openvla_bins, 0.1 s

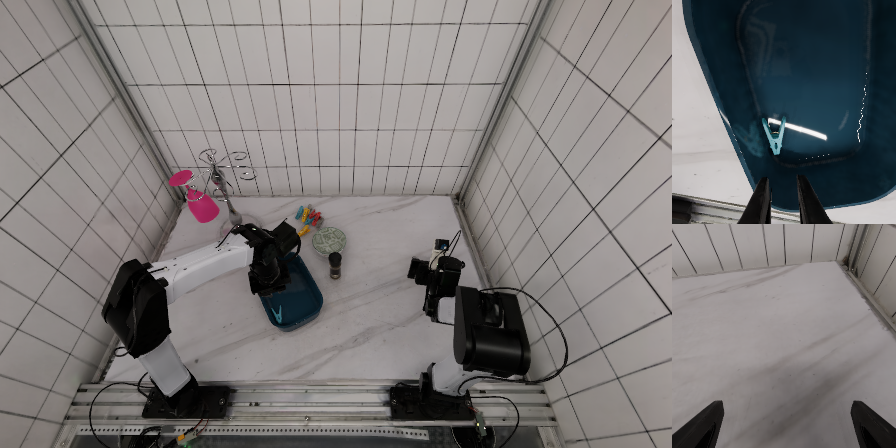R 291 118 935, 8 -39 92, 99 12 -3, 93. L -172 190 838, 0 62 78, 95 -26 20, 18. Camera 870, -1 -65 -76

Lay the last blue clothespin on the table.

128 128 128 128 128 128 255 131 130 136 132 131 126 47
